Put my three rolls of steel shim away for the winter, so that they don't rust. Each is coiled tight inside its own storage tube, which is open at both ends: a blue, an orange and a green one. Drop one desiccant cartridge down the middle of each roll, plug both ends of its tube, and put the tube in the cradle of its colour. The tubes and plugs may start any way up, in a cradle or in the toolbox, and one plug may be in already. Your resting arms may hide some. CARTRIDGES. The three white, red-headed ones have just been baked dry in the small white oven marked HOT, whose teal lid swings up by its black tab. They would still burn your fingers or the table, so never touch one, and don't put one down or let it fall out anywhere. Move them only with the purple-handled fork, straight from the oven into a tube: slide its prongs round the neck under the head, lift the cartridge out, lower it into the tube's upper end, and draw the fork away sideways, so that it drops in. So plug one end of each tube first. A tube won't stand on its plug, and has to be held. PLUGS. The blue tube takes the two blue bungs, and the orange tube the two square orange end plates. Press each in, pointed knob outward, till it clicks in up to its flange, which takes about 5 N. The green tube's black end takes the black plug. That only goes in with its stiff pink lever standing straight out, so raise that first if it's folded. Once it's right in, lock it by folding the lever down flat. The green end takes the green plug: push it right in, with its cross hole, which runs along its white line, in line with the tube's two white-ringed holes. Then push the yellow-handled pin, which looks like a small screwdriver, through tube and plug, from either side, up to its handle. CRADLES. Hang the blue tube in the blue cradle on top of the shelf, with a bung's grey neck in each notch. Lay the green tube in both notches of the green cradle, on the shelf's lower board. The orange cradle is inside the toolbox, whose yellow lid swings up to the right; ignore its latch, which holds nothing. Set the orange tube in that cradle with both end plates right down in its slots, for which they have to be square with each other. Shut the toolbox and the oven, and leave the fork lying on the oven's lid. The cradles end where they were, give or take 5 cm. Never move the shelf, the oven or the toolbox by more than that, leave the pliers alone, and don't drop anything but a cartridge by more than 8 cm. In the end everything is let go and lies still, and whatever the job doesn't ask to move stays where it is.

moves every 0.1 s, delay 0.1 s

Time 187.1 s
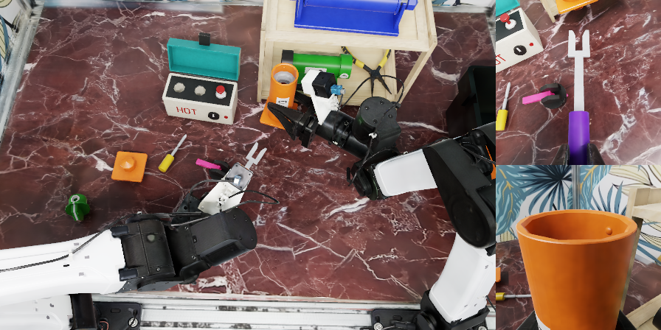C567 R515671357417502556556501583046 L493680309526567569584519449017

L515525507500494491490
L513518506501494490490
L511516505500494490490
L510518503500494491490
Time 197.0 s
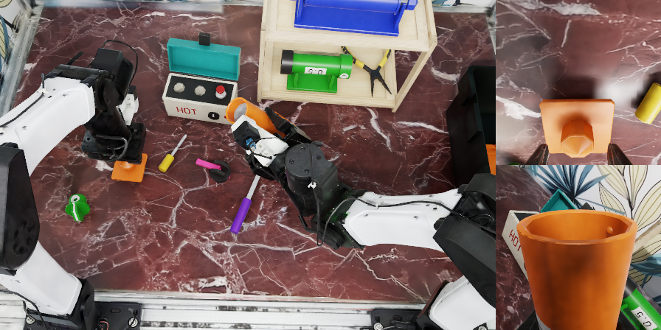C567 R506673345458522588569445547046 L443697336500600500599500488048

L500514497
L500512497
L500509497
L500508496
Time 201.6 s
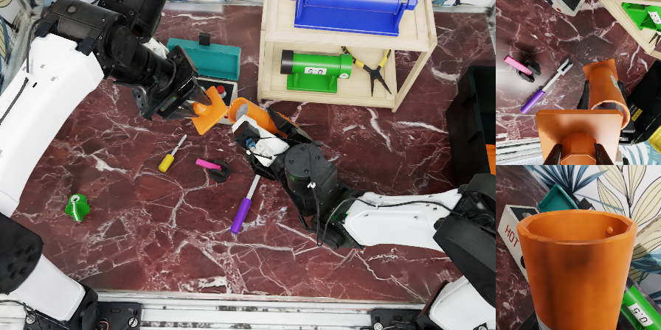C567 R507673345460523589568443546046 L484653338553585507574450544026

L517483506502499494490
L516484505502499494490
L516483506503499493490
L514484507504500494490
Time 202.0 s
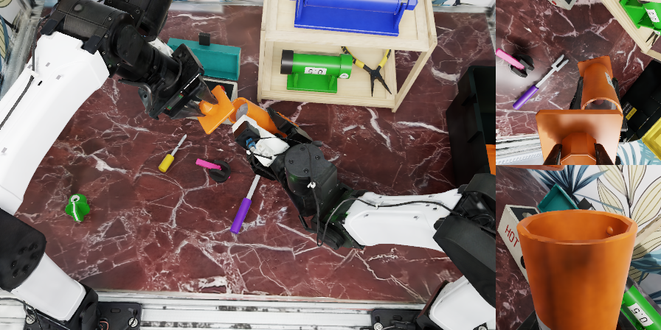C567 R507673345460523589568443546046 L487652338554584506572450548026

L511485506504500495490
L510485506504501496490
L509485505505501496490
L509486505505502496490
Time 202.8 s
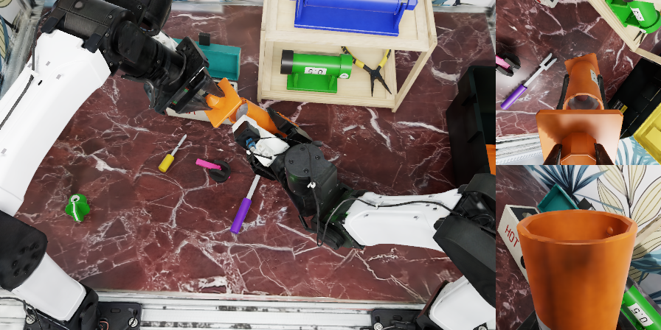C567 R507673345460523589568443546046 L490649340558581509570445547026

hold
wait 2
R499500501 L500502500498498500490
L501504501496495500490
R499500502 L501506502494493499490
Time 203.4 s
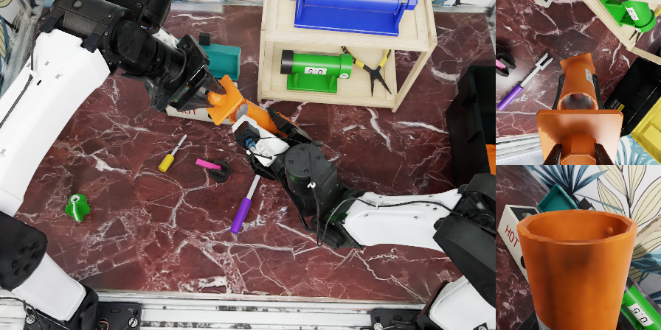C567 R507673345460523589568443546046 L490648340559580509569444547026

R498500502 L501507502494492499490
R497499502 L501509503493492499490
R497498502 L501512502492492499490
R497497503 L501513502491491499490
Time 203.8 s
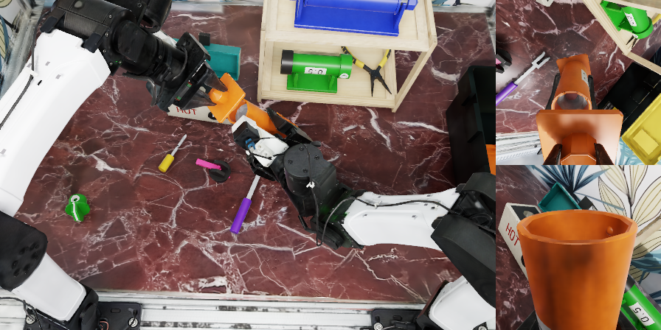C567 R507674345460523589568443546046 L491648341560580511564445553026

R497497503 L500515501490491500490
R498498502 L500513501492493500490
R498499502 L499511500494496501490
R498499502 L499511499496498501490
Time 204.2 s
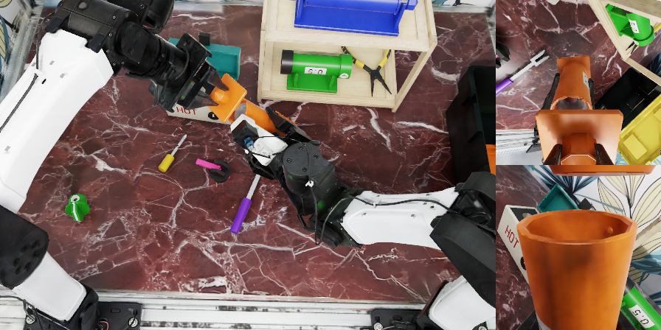C567 R507673345460523589568443546046 L491649342560580510559448561026

R497499503 L499511499497499501490
R497498503 L499511499497499501490
R497499503 L499511499
R498500501 L499510499
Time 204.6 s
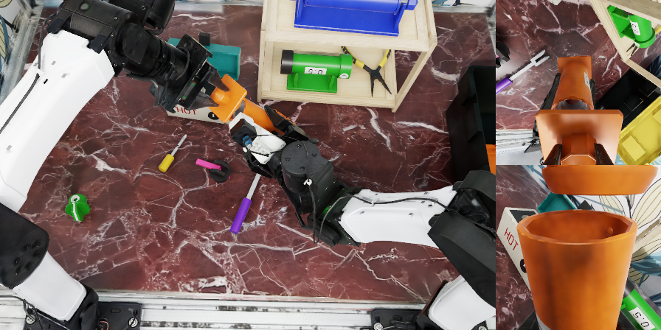C567 R506673346460522589568443545046 L492650342560580510559448562026

R499501500 L499510499
R499501500 L499509499
L498509498
R499501501 L499509499
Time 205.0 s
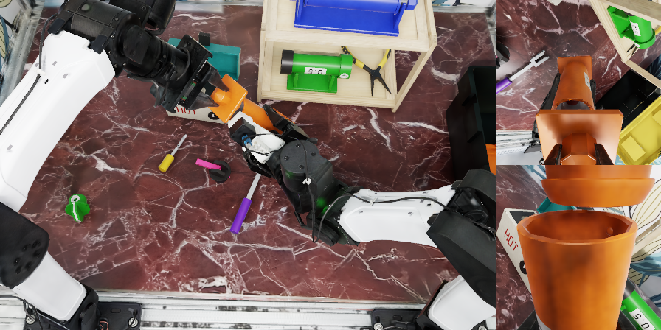C567 R506673346460522589568443545046 L492650342560580510558448563026

R499501501 L499508500
R498502501 L500506502
R498502501 L500504502
R498501501 L500504502
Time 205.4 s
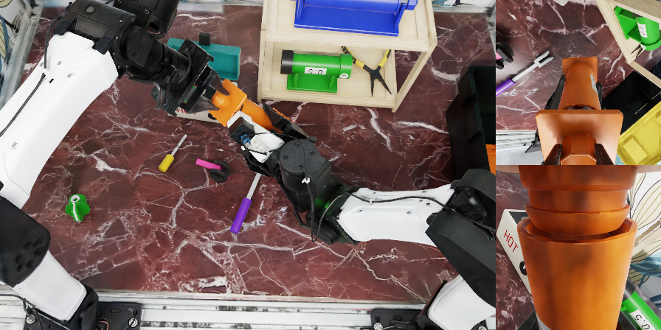C567 R505673347460522589568443545046 L492652342559580508559450564026

R499500501 L500503502
L500503502
L500502502
hold
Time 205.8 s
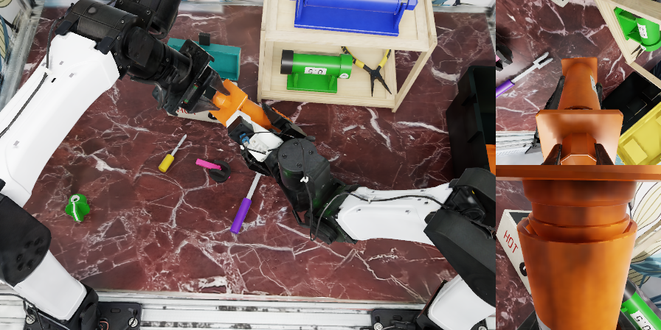C567 R505673347460522589568443545046 L492653342559580509559450563026

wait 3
L501503500499498499490
L502504499498496499490
R499498500 L504505500498496499490
R498496500501500501490 L504504500
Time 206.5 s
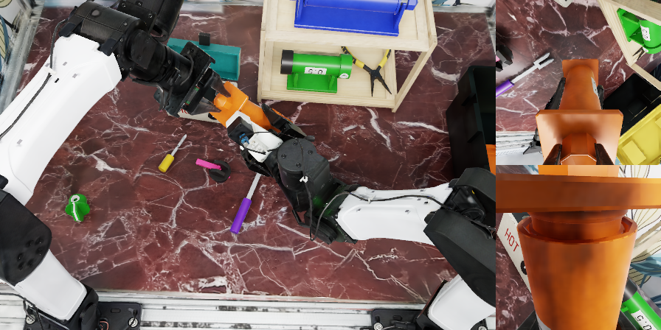C567 R505673347460523588568443546046 L492655342559580508557451566026

R498493501502500502490 L505504500
R496490501502500503490 L506505500
R495487501503499504490 L506505500500500500490
R494483501504499505490 L507505499
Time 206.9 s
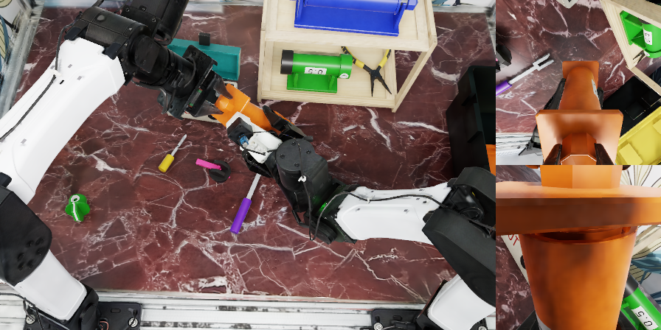C567 R506675347461525589567442546046 L493657343559580508556452568026

R493480501505498506490 L508506499
R492479500505498507490 L509508499
R491478500505498507490 L508507498
R490477499505497508490 L507506497
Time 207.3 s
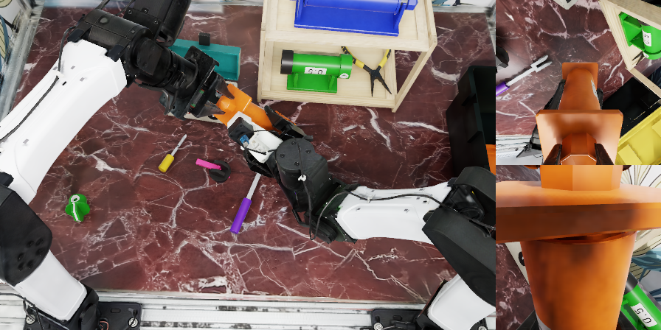C567 R507676347463526589567441546046 L494658343559580509555451568026

R489476499506497508490 L506505497
R488476499506497508490 L506505497
R488475499506497508490 L506504497
R488475499506496508490 L506504497
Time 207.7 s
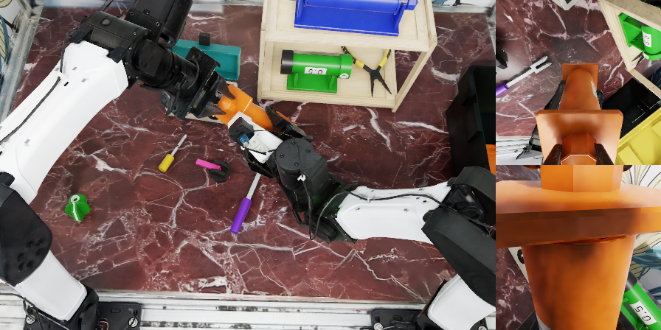C567 R507676347464527589567441545046 L494658343559580510555451568026

R488475499506496508490 L505503496
R488475499506496508490 L504503497
R488476499505496508490 L504503496
R488476499505496508490 L504503496
R488476499505496508490 L505505497
R489476499506496508490 L507507497
R488475499506496508490 L508509497
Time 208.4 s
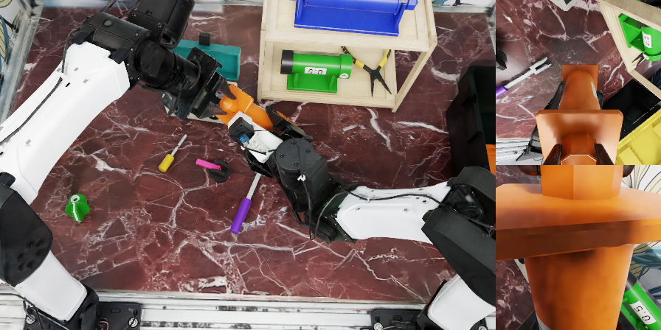C567 R507676348464527589567441545046 L494659344559580510555451567026

R487473499506496509490 L508510497498502500490
R488474499506496508490 L507509497498502500490
R488474499506496508490 L507508496498502500490
R488474499506496508490 L507508497498502500490
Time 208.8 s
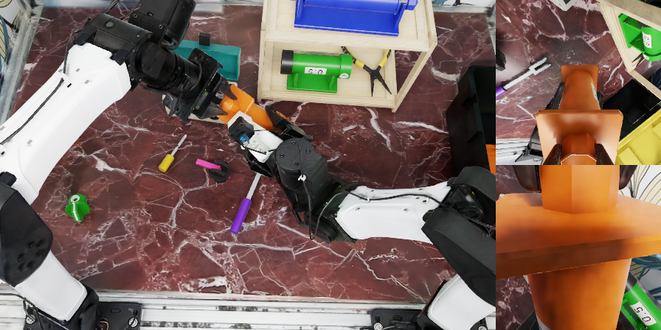C567 R507676348463526589567441545046 L495659344559580511555451568026

R488474499506496508490 L507508497498502500490
R488474499506496508490 L507508496498502500490
R488474499506496508490 L507508496498502500490
R488474499506496508490 L507508496498502500490
R488474499506496508490 L507508496498502500490
R491478500505497507490 L504504496499501501490
R494482501504498506490 L502499496500500502490
R495486501504498505490 L500494496501499503490
R497490501503499504490 L498490496502498504490
R497490500503499504490 L498490496502499504490
R497490500503498504490 L498491496502499503490
R497491500503498503490 L498492496501500502518
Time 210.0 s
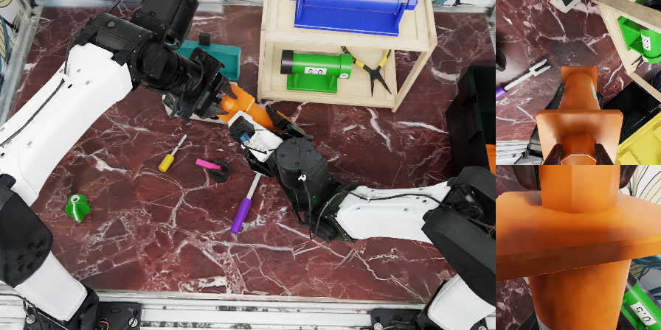C567 R507676348463526589568442545046 L495659344557581512555451568026

R497492500503498503490 L498493496501500501518
R497492500502499503490 L498493496501500501516
R501497500 L495494499
R501497500 L495494499
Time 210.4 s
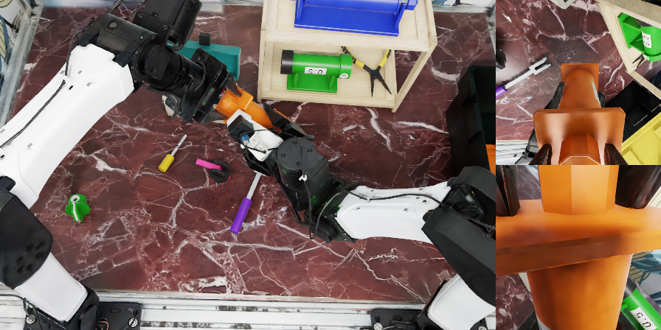C567 R506674348461524589568443545046 L495658343557581512556451567043

R501497500 L496494499
R502498501 L492491499
R502499501 L489490500
R503501501 L485485499
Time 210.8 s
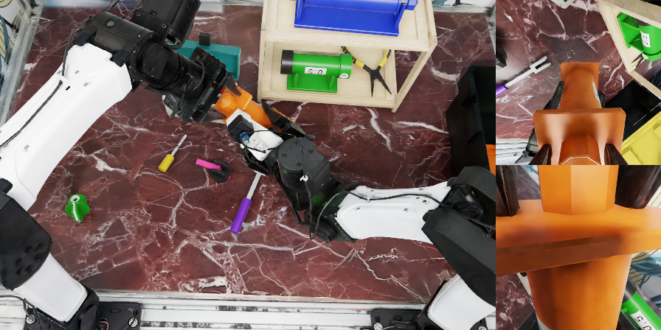C567 R505673348460522589569443545046 L495657342557582512556451567043

R504504501 L482480498
R515509499492506497490 L479473497503501500500
R525514498484510495490 L476467497505504500500
R536519496478513494490 L482476497509511500490
